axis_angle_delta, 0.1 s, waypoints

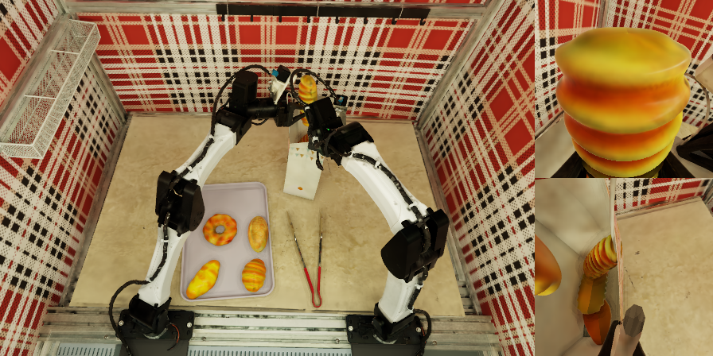R 451 -156 261, 67 -19 -72, -28 -96 0, 2. L 535 -82 302, 23 -96 -13, -94 -25 23, 54. Camera -125 15 970, 53 0 -85, 2 -100 1

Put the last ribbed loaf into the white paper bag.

right position: 0.0 0.1 0.1; rotation: 0.13 -0.99 0.01 0.4; gripper: 0.0
left position: -0.3 -0.1 1.7; rotation: -0.48 -0.83 -0.30 8.7; gripper: 4.9
